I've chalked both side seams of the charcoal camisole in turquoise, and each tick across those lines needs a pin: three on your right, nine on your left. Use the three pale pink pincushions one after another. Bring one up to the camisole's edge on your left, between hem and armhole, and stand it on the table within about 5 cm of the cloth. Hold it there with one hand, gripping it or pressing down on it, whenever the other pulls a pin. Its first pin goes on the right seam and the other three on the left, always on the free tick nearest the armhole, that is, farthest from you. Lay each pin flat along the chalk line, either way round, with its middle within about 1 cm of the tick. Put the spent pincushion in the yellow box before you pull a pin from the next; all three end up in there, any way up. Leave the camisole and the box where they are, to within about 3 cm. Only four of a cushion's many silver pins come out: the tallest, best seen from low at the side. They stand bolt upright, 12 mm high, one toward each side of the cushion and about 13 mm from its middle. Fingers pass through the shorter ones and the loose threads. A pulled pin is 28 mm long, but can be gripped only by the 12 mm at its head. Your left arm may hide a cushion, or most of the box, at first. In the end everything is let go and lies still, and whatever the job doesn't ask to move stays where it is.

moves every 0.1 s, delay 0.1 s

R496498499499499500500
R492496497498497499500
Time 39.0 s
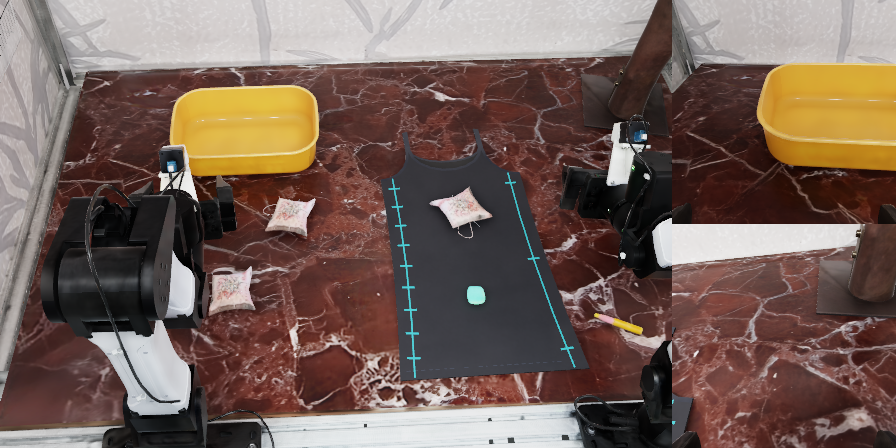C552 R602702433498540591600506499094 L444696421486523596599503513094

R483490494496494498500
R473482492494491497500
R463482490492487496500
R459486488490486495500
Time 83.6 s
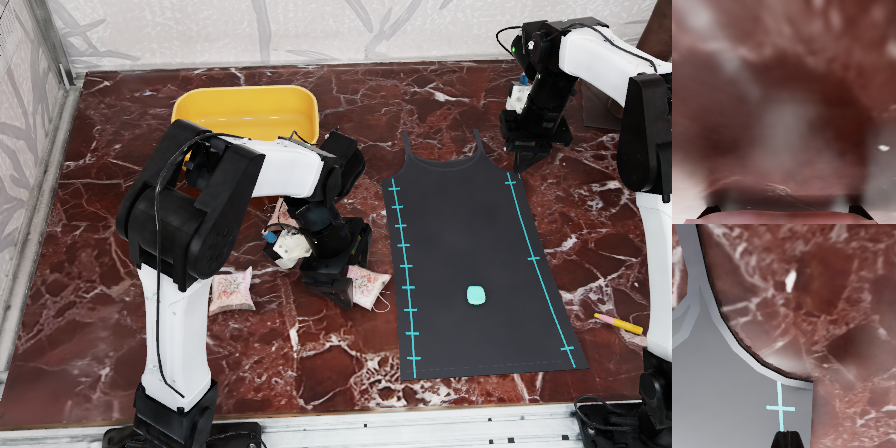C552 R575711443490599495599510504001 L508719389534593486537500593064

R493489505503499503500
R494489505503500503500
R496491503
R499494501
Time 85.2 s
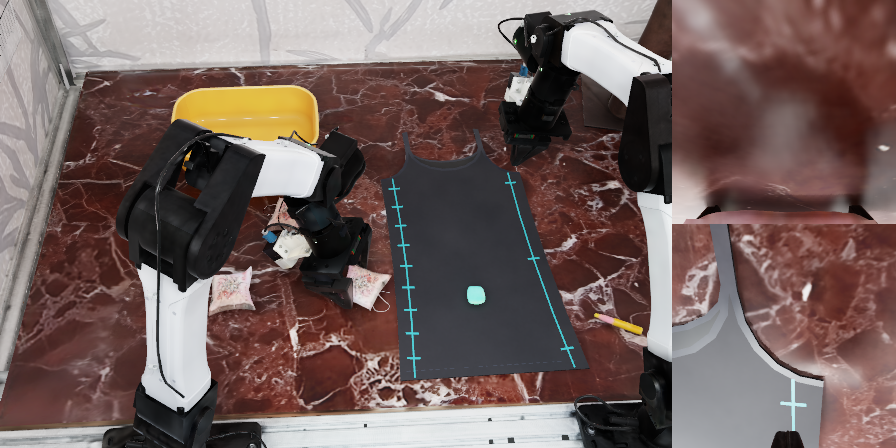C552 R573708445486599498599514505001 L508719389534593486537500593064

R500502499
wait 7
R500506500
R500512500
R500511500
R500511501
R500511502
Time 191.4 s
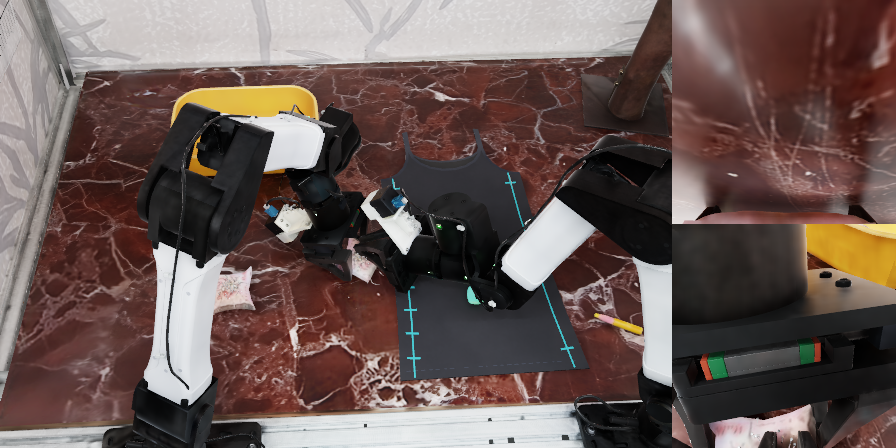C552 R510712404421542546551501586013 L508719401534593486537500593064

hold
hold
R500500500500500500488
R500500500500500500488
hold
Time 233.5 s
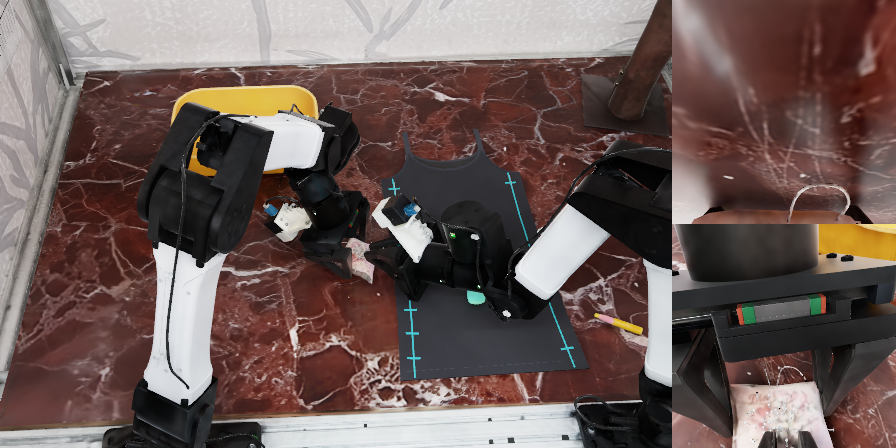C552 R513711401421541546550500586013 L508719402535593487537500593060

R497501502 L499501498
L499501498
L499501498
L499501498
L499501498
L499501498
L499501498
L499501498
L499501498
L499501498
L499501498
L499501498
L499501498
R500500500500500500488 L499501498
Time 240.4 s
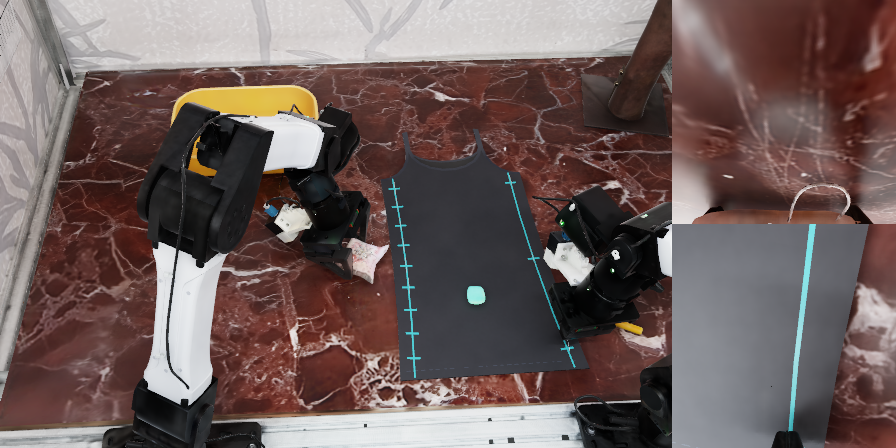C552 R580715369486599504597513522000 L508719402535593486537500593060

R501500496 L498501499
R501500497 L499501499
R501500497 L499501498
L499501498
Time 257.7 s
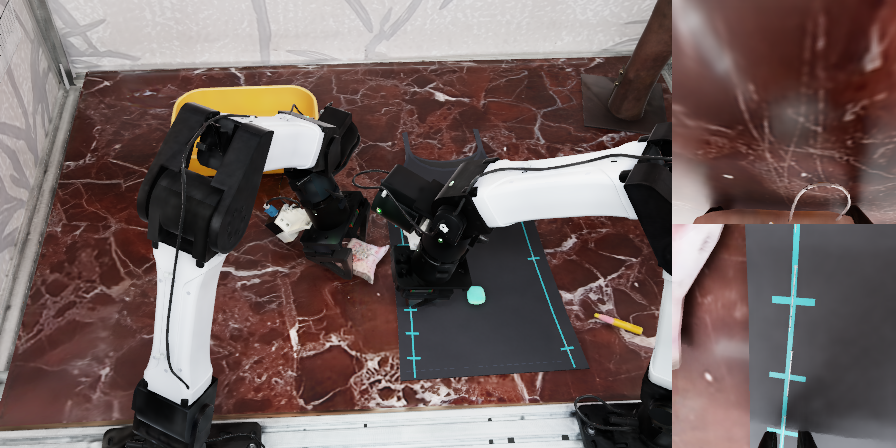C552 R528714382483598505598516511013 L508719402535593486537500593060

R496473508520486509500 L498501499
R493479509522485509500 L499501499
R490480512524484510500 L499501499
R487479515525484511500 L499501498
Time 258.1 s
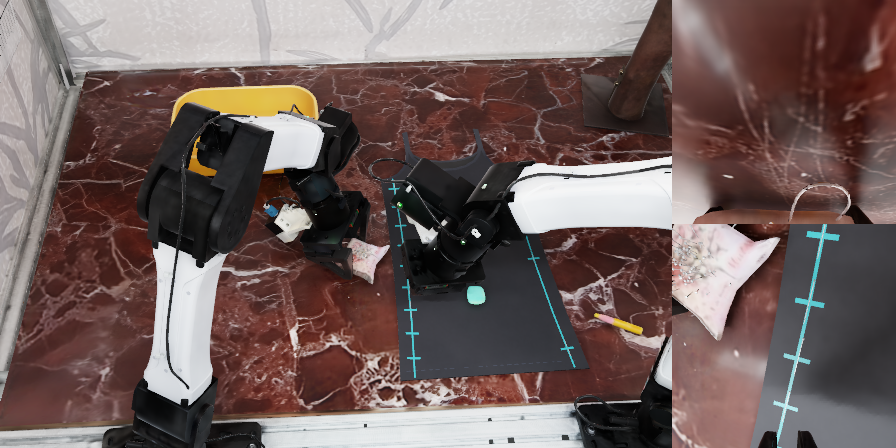C552 R529708383474595516594521525013 L508719402535593486537500593060

R485478517526484512500 L499501499
R483479520526484513500 L499501499
R482481521526483513500 L498501499
R480482523526483514500 L499501499
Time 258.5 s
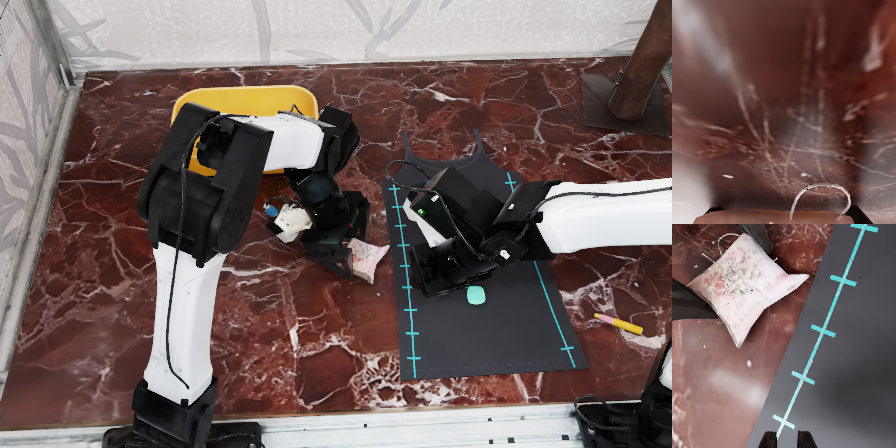C552 R529706385463588529587522543013 L508719402535593486537500593060

R479482524527483514500 L499501499
R479483525527484515500 L499501499
R479483524527484516500 L499501499
R478483522527483517500 L499501499
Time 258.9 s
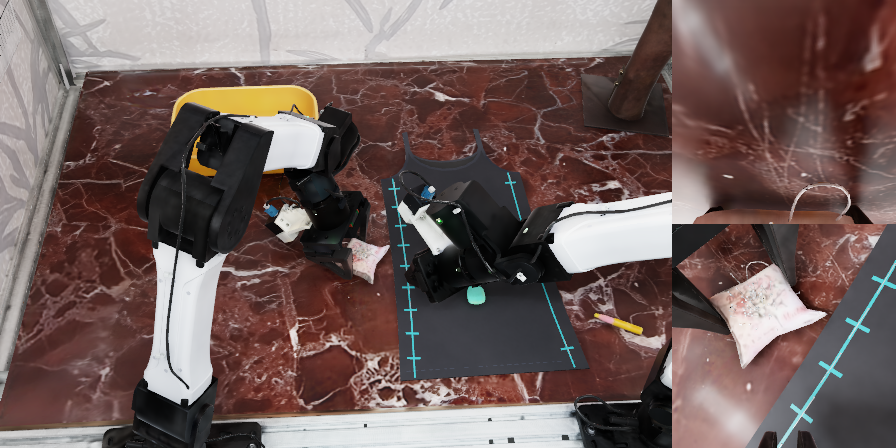C552 R528708389452579538577518561013 L508719402535593486537500593060

R477485520527483517500 L498501499
R477487517526483517500 L498501499
R478489514524484515500 L498501499
R480485512522486515500 L499501498
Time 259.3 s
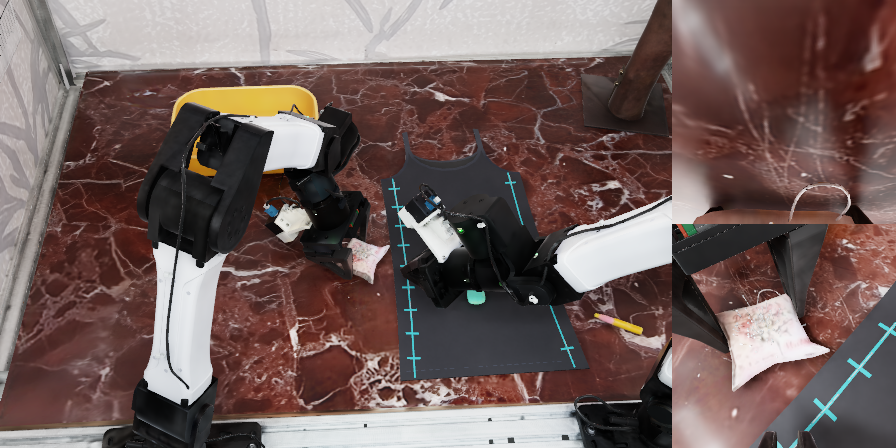C552 R526711393439566544566512574013 L508719402535593486537500593060

R480479511518490513500
R482479510516491513500 L499501498
R484483509516490512500 L499501499
R488489507514491510500 L498501499
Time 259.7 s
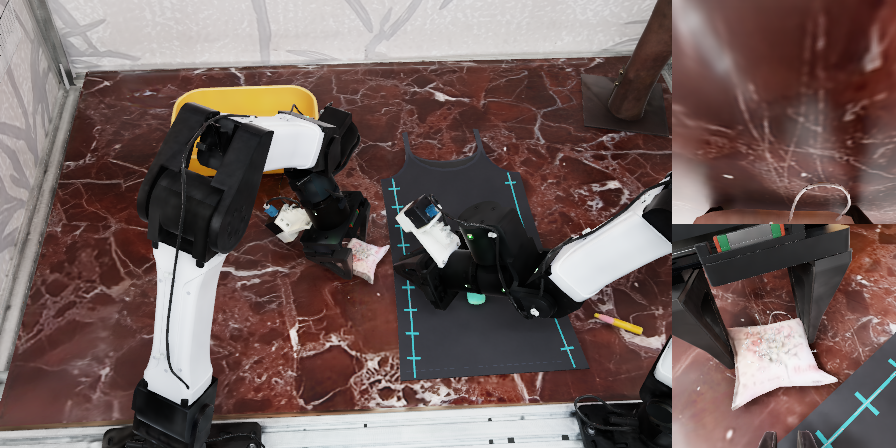C552 R524711395430554546558507581013 L508719402535593486537500593060

R490491505513492509500 L498501499
R488486505512493510500 L499501499
R489484505510495509500 L499501498
R491484504508496507500 L499501498
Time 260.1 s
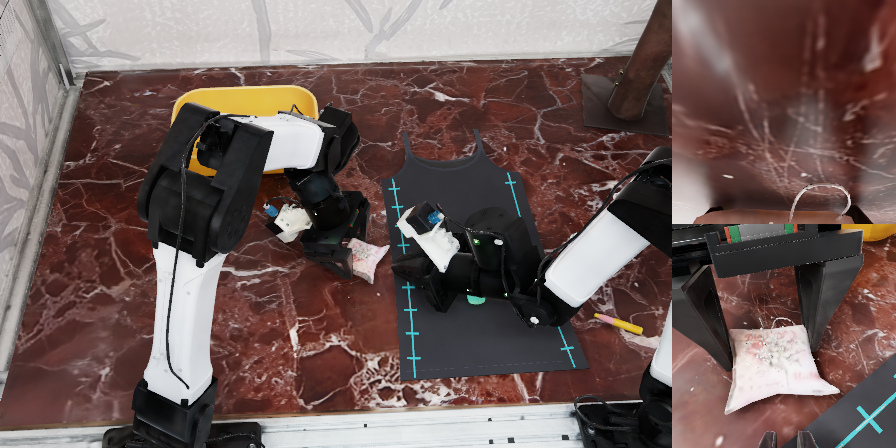C552 R523713396425548545553503585013 L508719402535593486537500593060

R492485502506497506500 L498501499
R493488502505498505500 L498501499
R494490502504498504500 L499501499
R496493501503499503500 L499501498
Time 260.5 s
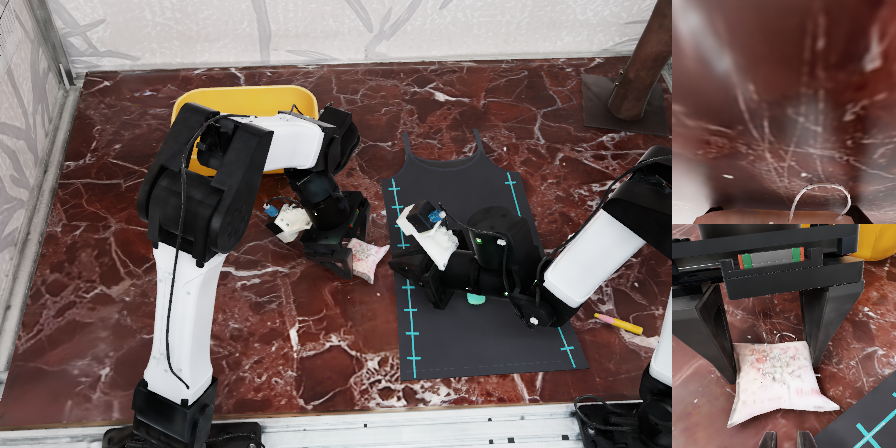C552 R522710397422544546551501586013 L508719402535593486537500593060

R497496501 L499501498
R498498500 L498501499
L498501499
L498501499
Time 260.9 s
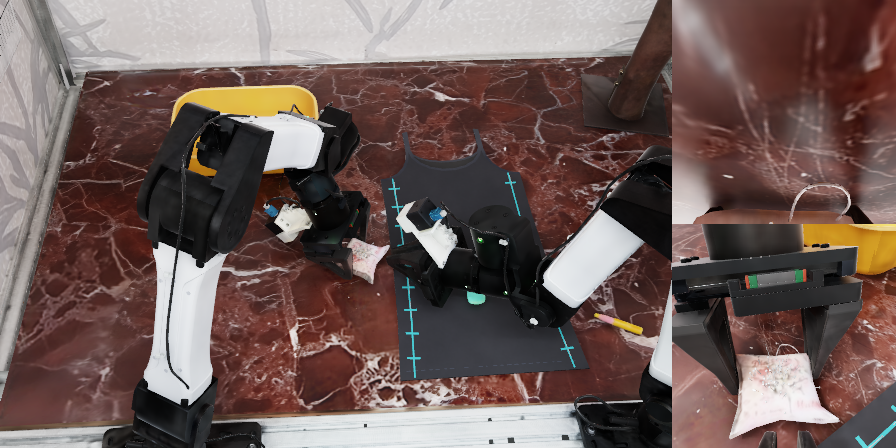C552 R521709397421541546550500586013 L508719402535593486537500593060

L499501498
L499501498
L499501499
R494501505 L499501499
R488502509 L498501499
R481502514 L499501499
R479501515
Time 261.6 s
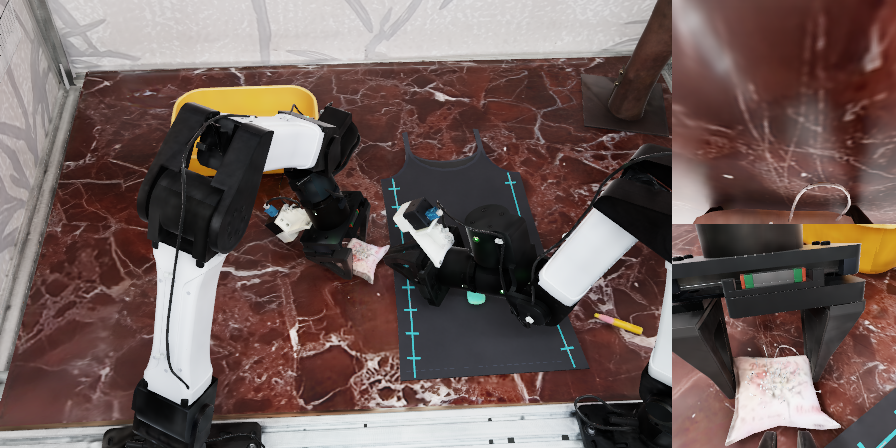C552 R520710398421541546550500586013 L508719402535593486537500593060

R481501513 L499501499
R487502507 L498501499
R489503505 L498501499
R490503503 L499501499
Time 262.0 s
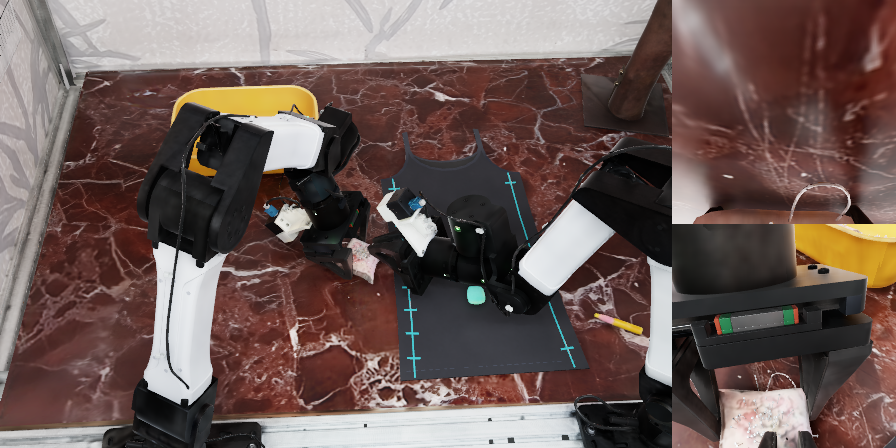C552 R514710403421540546550500586013 L508719402535593486537500593060

R489503504 L499501498
R491502503 L499501498
R491502503 L499501499
R491503504 L498501499
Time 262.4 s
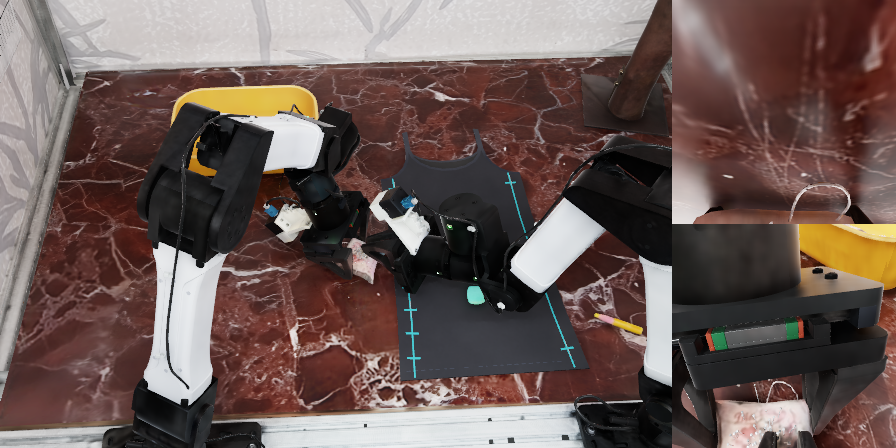C552 R512711404421540546550500587013 L508719402535593486537500593060

R489503504 L498501499
R491502503 L499501499
R494501501
R496501500 L499501498
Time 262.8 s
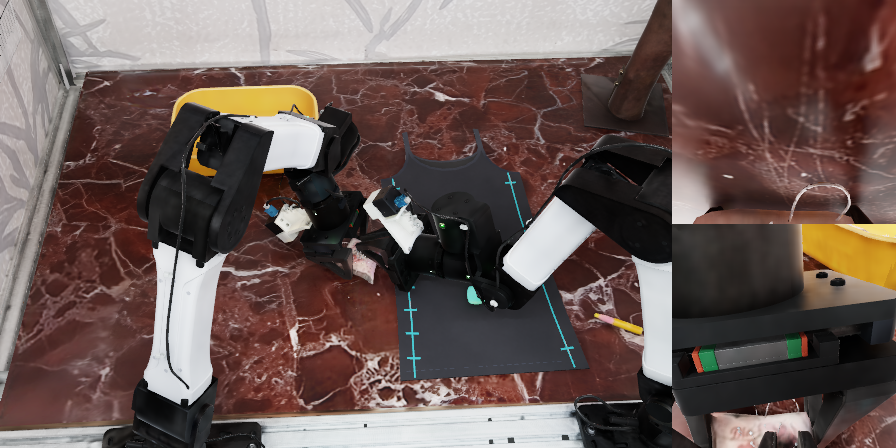C552 R510712405421541545550500587013 L508719402535593486537500593060

R497501501 L499501499
R497501501 L498501499
R497500501 L498501499
R497500500 L499501499
L499501498
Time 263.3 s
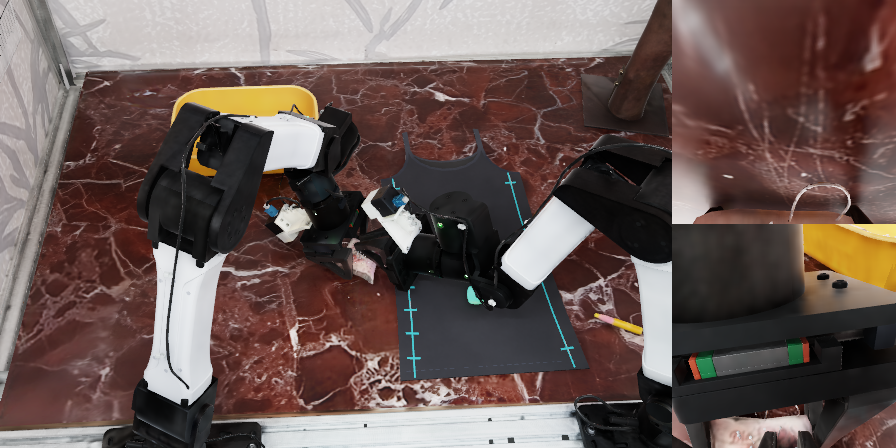C552 R509712405421541546550500587013 L508719402535593486537500593060

L499501499
L498501499
L499501499
L499501499
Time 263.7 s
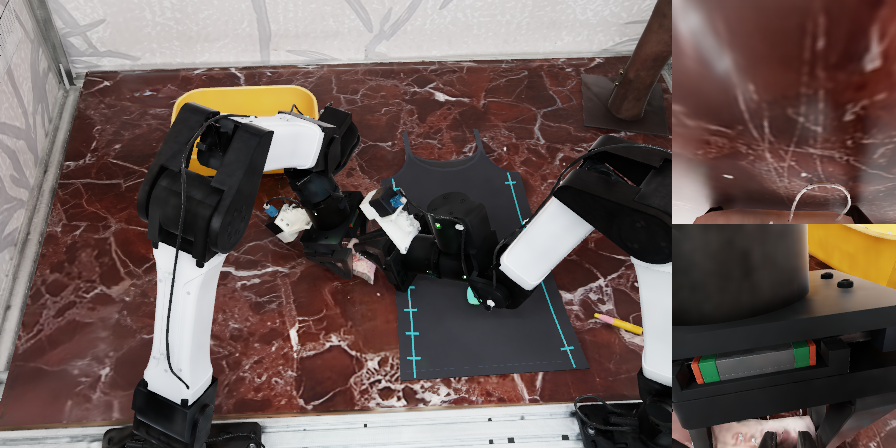C552 R509712405421541546550500586013 L508719402535593486537500593060

L499501499
L499501499
R500499500500500500488 L499501499
R500499500500500500488 L499501499
L498501499
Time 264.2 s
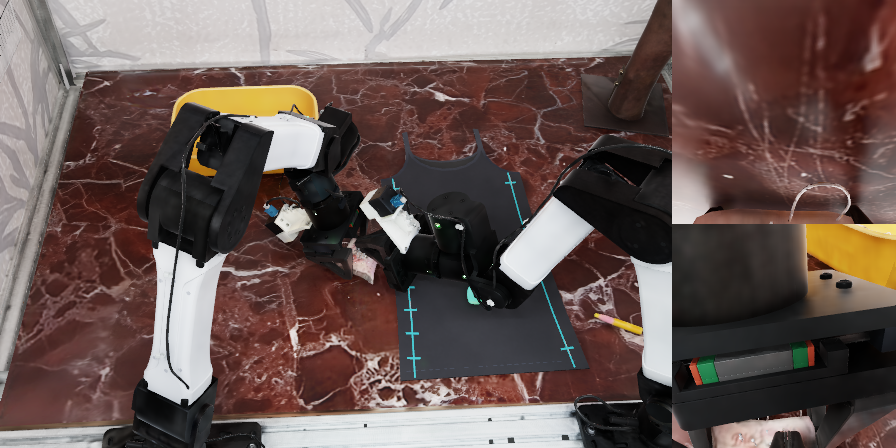C552 R509712405421541546550500586002 L508719402535593486537500593060

L498501499
L499501499
L499501498
R500495500 L499501499
R501490500 L498501499
R503483499 L498501499
R505476498 L499501499
R512476492497502499500 L499501499
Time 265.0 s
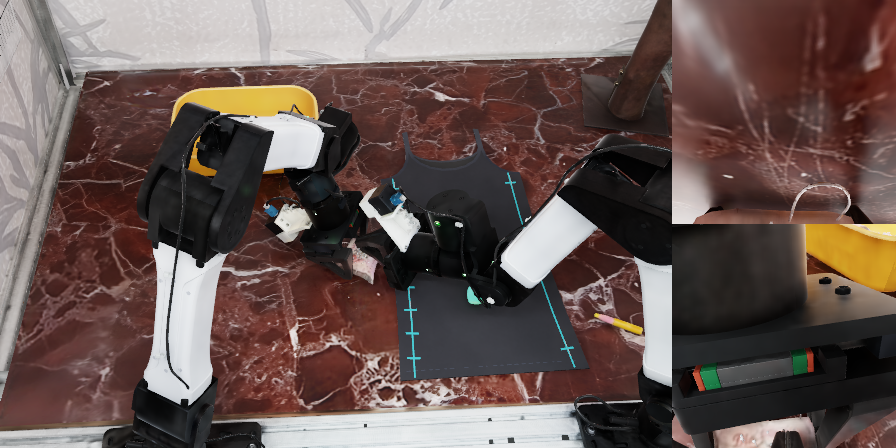C552 R509710405422542546550500586001 L508719402535593486537500593060

R518480486494504498500 L499501499
R521491480488508494500 L499501499
R521501476483512491500 L499501499
R520509475479514489500 L498501499
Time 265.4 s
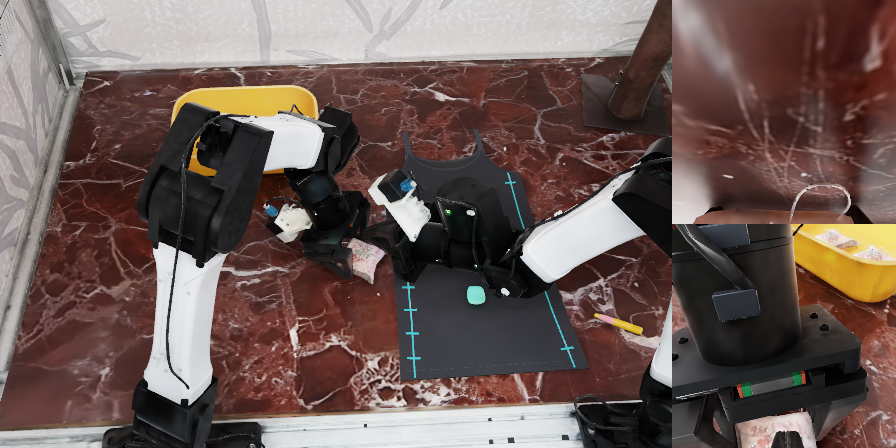C552 R512702401424545547554504584001 L508719402535593486537500593060

R522513477477517488500 L498501499
R521512481477518488500 L499501499
R519508483478519489500 L499501499
R519505482478519489500 L499501499
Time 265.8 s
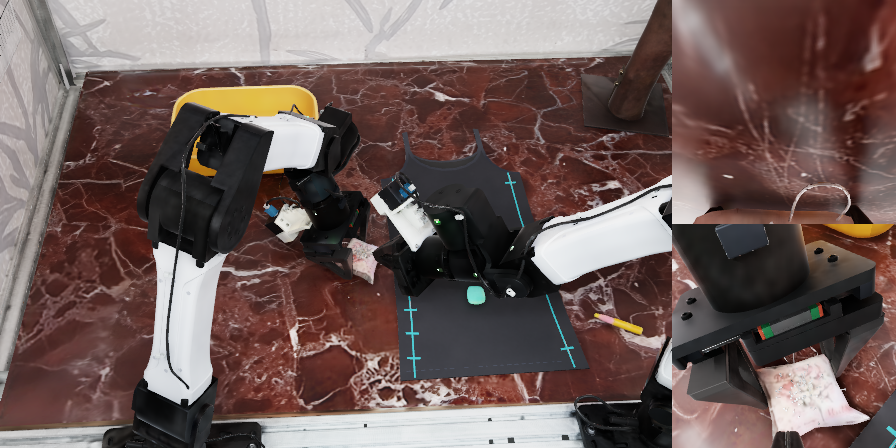C552 R515704394435562545566515574001 L508719402535593486537500593060

R520505481478519489500 L499501499
R521505480478519488500 L499501499
R522505479478518488500 L499501499
R522505478478518488500 L498501499
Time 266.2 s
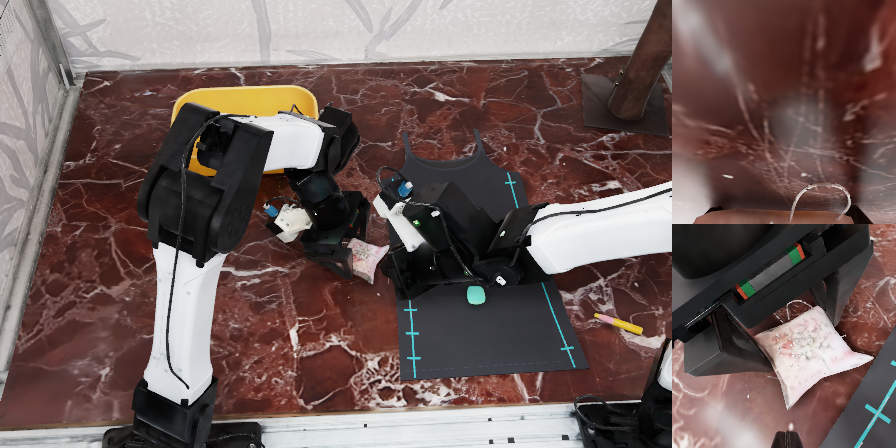C552 R518705388449577539578522558001 L508719402535593486537500593060

R523505478478518488500 L498501499
R522506477478518488500 L498501499
R522508476477518487500
R522512473476517487500 L499501498
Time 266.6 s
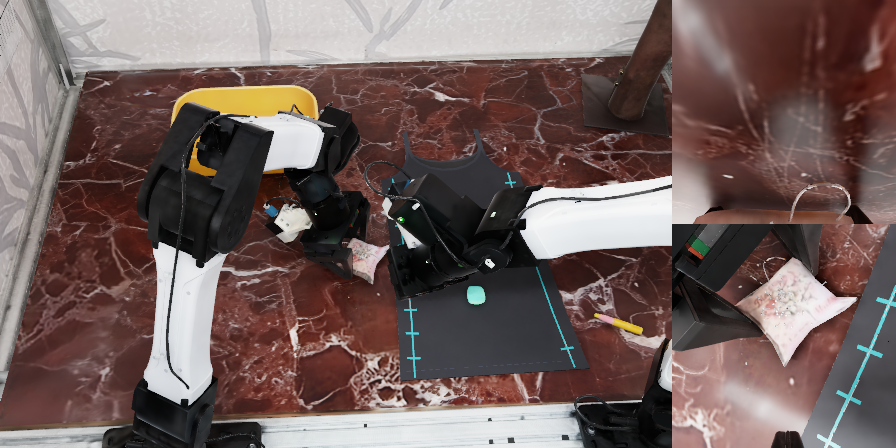C552 R521704384460586532587525542001 L508719402535593486537500593060

R522513472475517486500 L499501498
R522514472476516487500
R520514473476515487500
R516518479482511490500 L498501499
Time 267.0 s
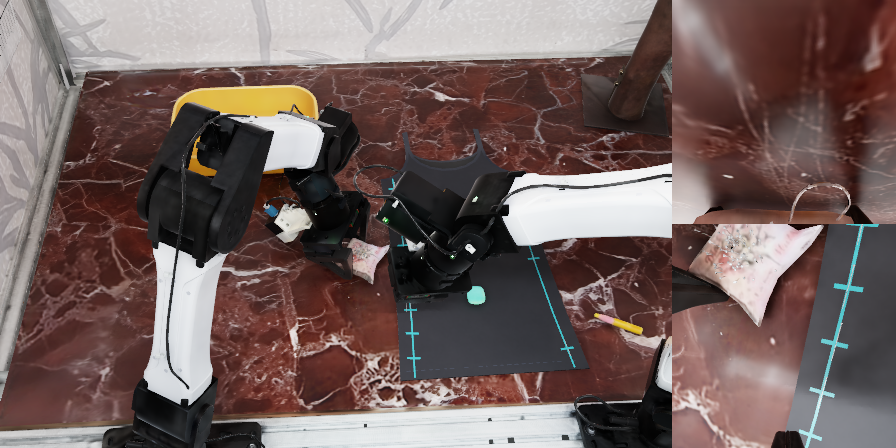C552 R524706378475595517596522519001 L508719402535593486537500593060

R512520485487508492500 L498501499
R509519491492505495500 L499501499
R507516494494503496500 L499501499
R506513496495502497500 L499501499
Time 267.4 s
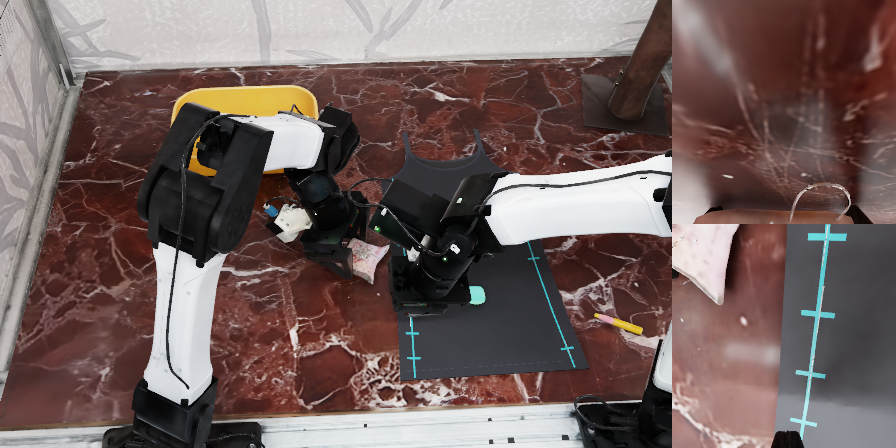C552 R526710375481598508598518509001 L508719402535593486537500593060

R507514496496501497500 L498501499
R507514497497501498500 L499501499
R508515497498500498500 L499501499
R509517497497500497500 L499501499
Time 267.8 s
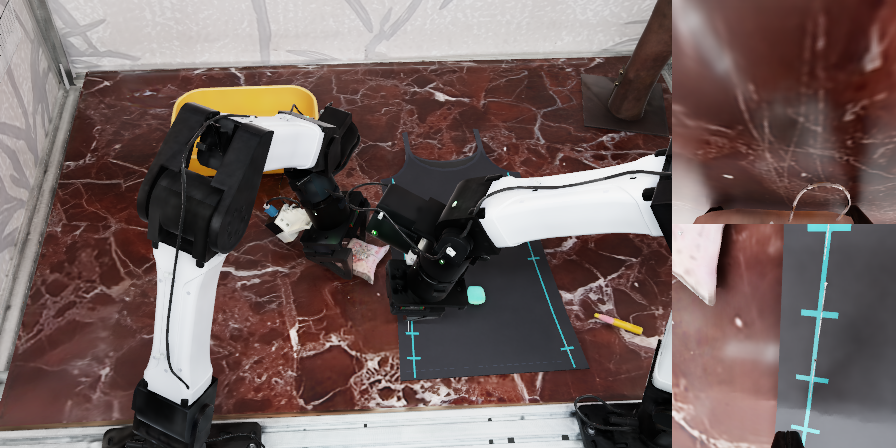C552 R525712375481598507598518508001 L508719402535593486537500593060

R509514497497500497500 L499501499
R508511497497500497500 L498501499
R509509496498500497500 L499501499
R509508496498500497500 L499501499
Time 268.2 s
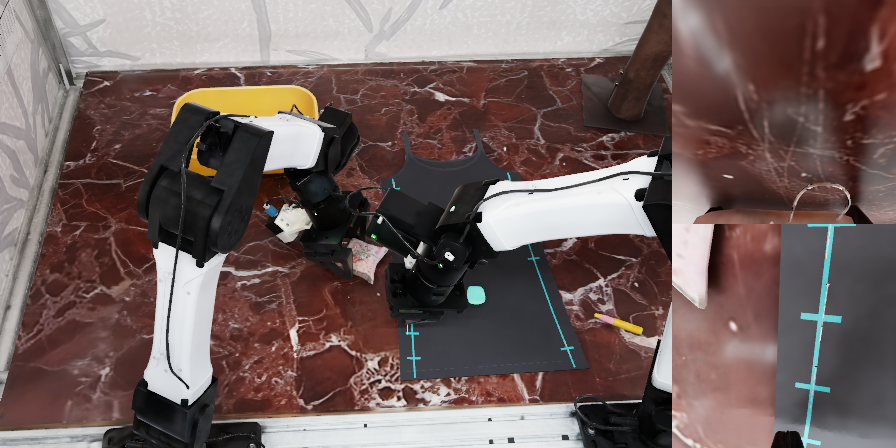C552 R525714374481598506598519508001 L508719402535593486537500593060

R510508496498500497500 L499501499
R511508497498500496500 L498501499
R509506497498500497500 L498501499
R506504497 L499501499
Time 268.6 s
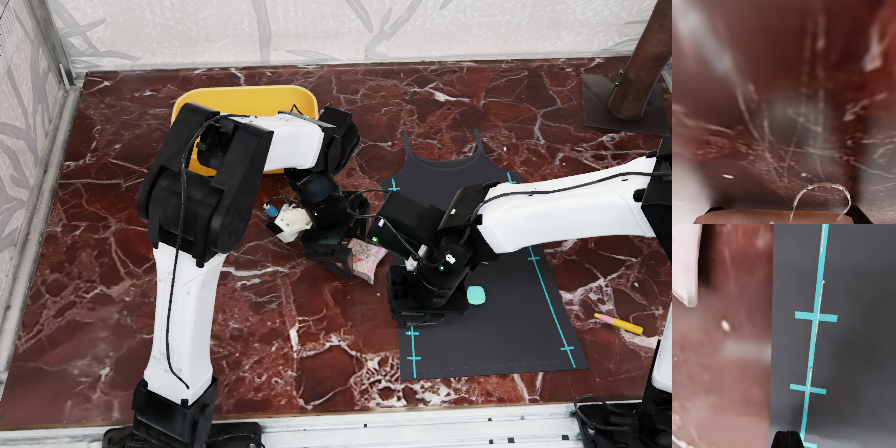C552 R526715374481598506598518508001 L508719402535593486537500593060

R505503498 L499501499
R503502498 L499501499
L499501499
L499501499
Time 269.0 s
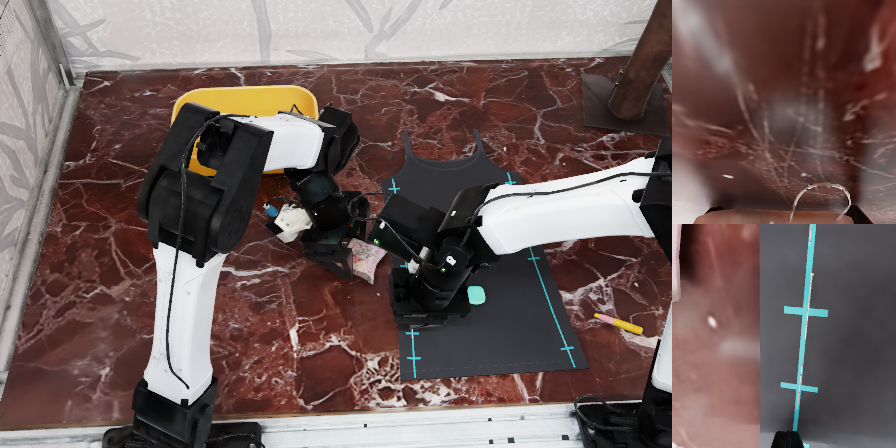C552 R527716373483598505598517508001 L508719402535593486537500593060

L499501499
L498501499
L498501499
R500499501500500500519 L499501499
R500499501500500500519
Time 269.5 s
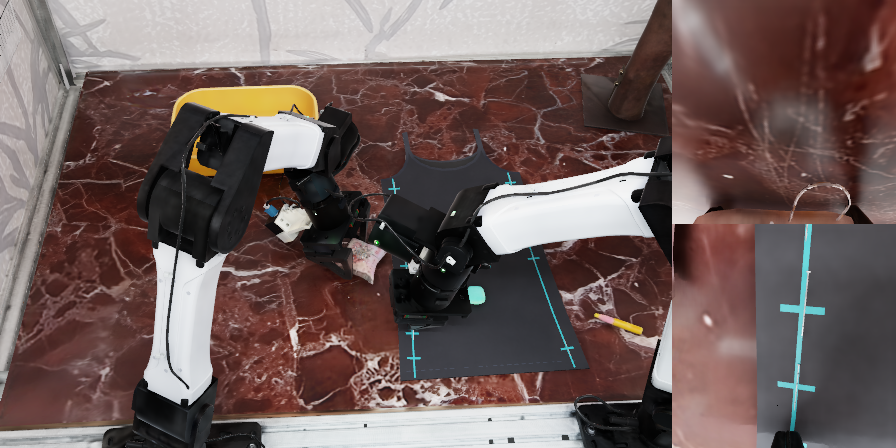C552 R527716373483598505598516508004 L508719402535593486537500593060

R500500501500500500513 L499501499
L498501499
L498501499
L499501499
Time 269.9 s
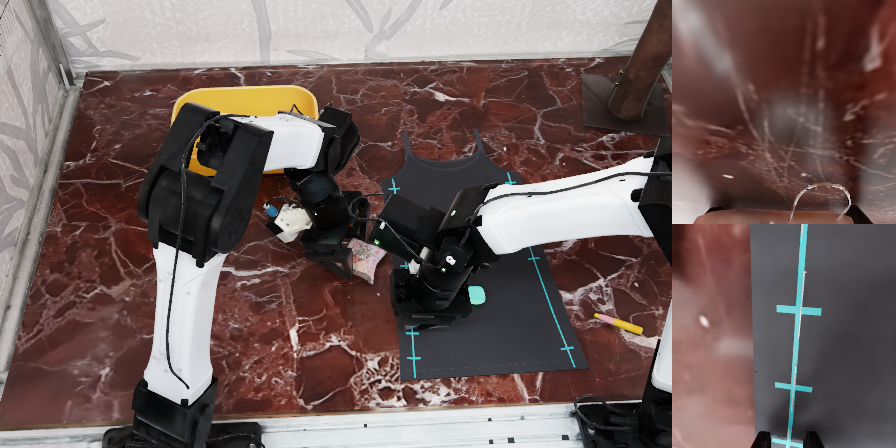C552 R527716373484599505598516507019 L508719402535593486537500593060

R499491500 L499501499
R500482498 L499501499
R499474501506495503500 L498501499
R496467504512492507500 L499501499
R494464509518488510500 L499501499
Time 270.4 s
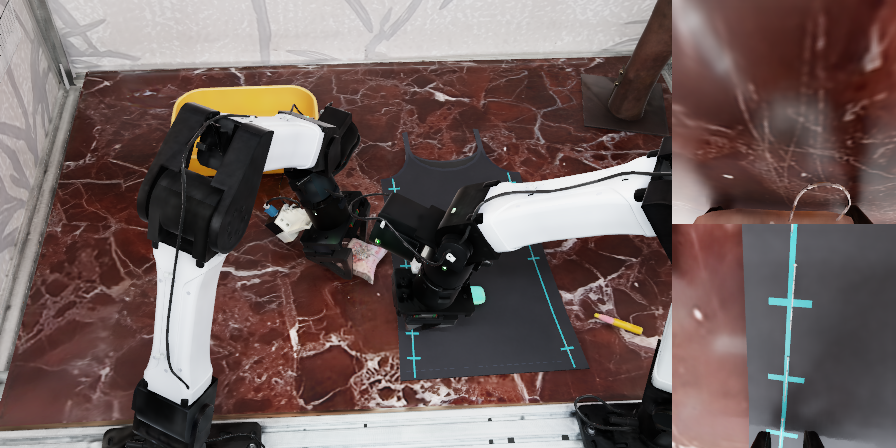C552 R528714373484599505598515509019 L508719402535593486537500593060

R494468511521486511500 L499501499
R493476512523484510500 L499501499
R491479515524483510500 L498501499
R488479518525483512500 L498501499
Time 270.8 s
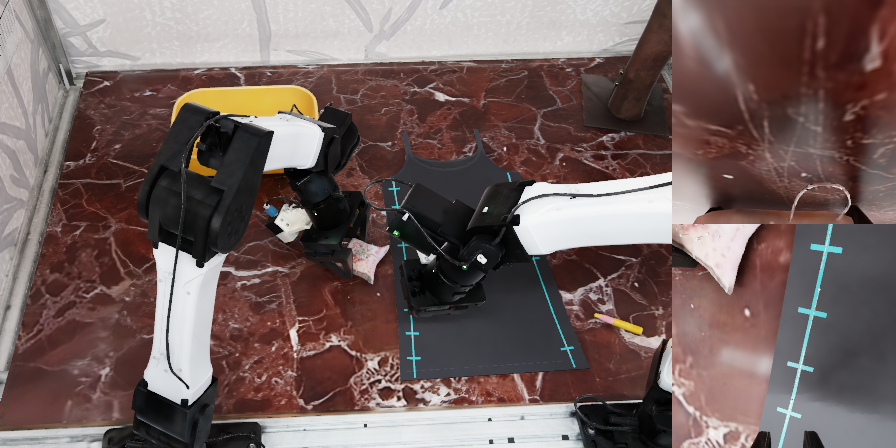C552 R529707375475595517595520524019 L508719402535593486537500593060

R485478520526483513500 L499501499
R483479523526483514500 L499501498
R481480525527483514500 L499501499
R480482527527484515500 L498501499
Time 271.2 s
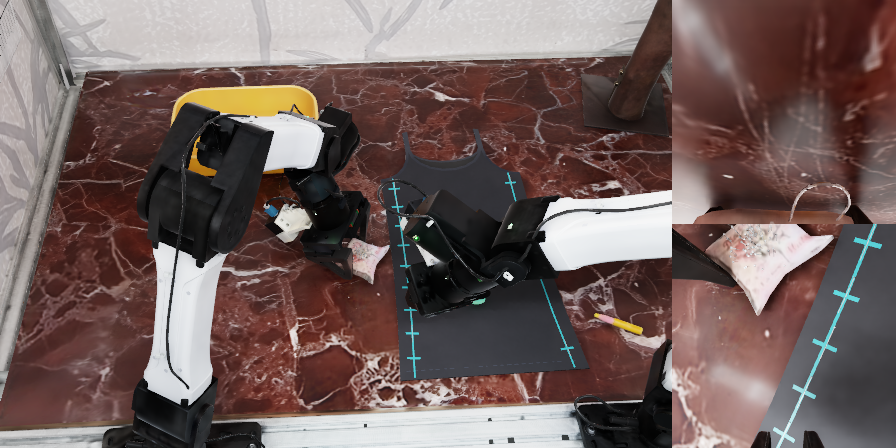C552 R528706378464589529587521544019 L508719402535593486537500593060

R480481528527484516500 L498501499
R479481528527484517500 L499501499
R478479527528483518500 L499501499
R476480524528482519500 L499501499
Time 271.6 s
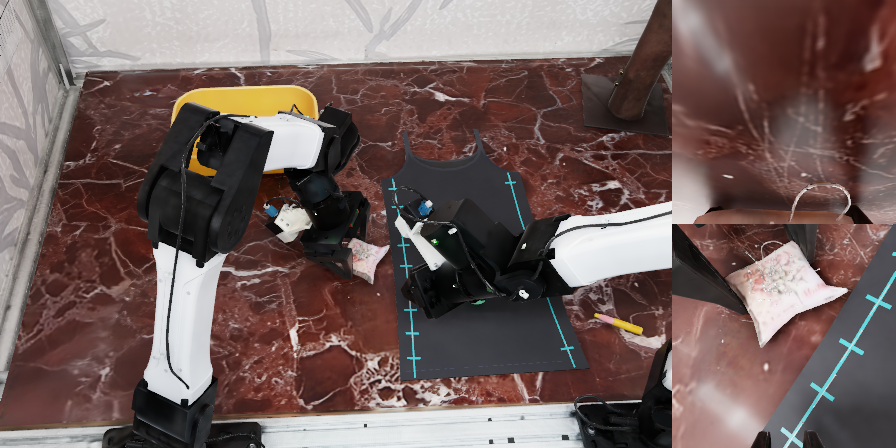C552 R527708384452579539578517560019 L508719402535593486537500593060

R475482522528482519500 L499501499
R476486519526483518500 L499501499
R477485516524484516500 L499501499
R479481513521486516500 L498501499
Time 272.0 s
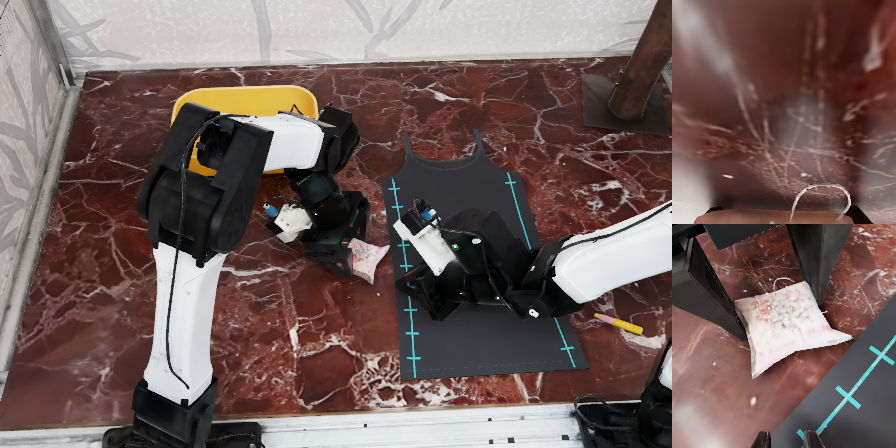C552 R525712389440566544566511574019 L508719402535593486537500593060

R480476511518489515500 L498501499
R482477509516490514500 L499501499
R485480508515491513500
R487485507514491512500 L499501499
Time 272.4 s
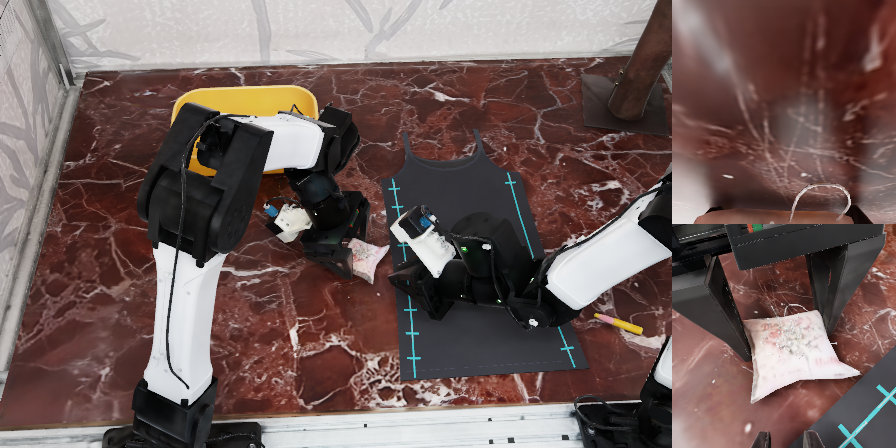C552 R522712392431556546558506581019 L508719402535593486537500593060

R489486505513492511500 L498501499
R489483504512493511500 L498501499
R490480503510494510500 L499501499
R491480503508496509500 L499501499
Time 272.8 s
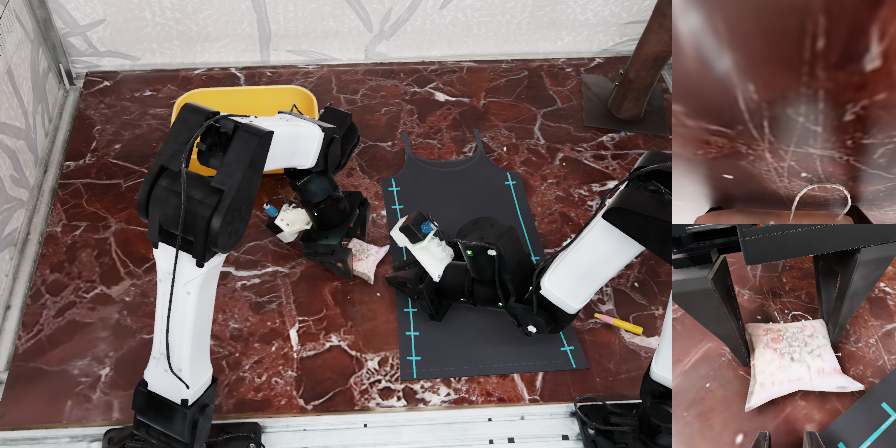C552 R521714393426550545553503585019 L508719402535593486537500593060

R493482502506497507500 L499501499
R494485500505498506500 L499501499
R495487500504498505500 L499501499
R495488500504499505500 L498501499
